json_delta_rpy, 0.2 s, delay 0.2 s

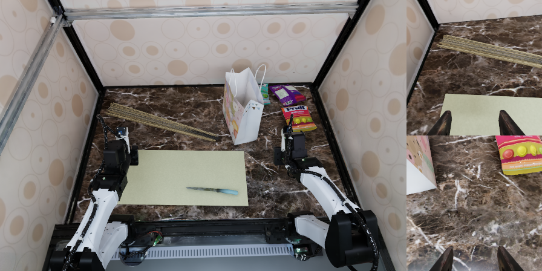R 296 -300 107, 64 -10 -77, -4 -99 9, 49. L 298 315 167, 85 10 -52, 5 -99 -11, 49. Camera -172 27 985, 53 -1 -85, -1 -100 0

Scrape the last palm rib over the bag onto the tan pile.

{"right": {"position": {"x": 0.7, "y": -0.6, "z": -0.3}, "rotation": {"roll": 0.0, "pitch": -0.2, "yaw": 0.1}}, "left": {"position": {"x": 0.6, "y": -0.1, "z": 0.9}, "rotation": {"roll": 0.1, "pitch": -0.4, "yaw": -0.1}, "grip": 0.54}}
